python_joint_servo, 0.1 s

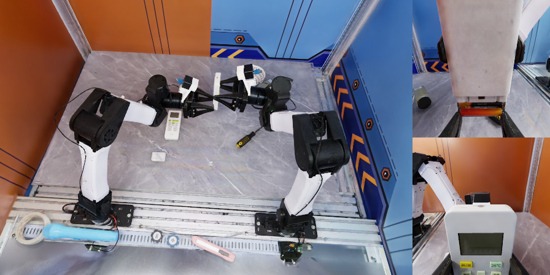R joints 13 106 53 69 -74 17, 355 -58 253, 4 100 8, 100 -4 0, 52. L joints -25 119 62 62 68 -3, 357 -34 183, -5 -100 2, -100 5 -2, 42. Camera -162 -40 842, 50 2 -86, 6 -100 1
right.servo_j([0.225, 1.843, 0.933, 1.205, -1.295, 0.296])
right.gripper.move(0.052)
left.servo_j([-0.440, 2.079, 1.086, 1.080, 1.181, -0.055])
left.gripper.move(0.042)

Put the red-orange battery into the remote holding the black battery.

right.servo_j([0.236, 1.846, 0.933, 1.198, -1.318, 0.298])
right.gripper.move(0.012)
left.servo_j([-0.460, 2.057, 1.061, 1.044, 1.057, -0.060])
left.gripper.move(0.039)
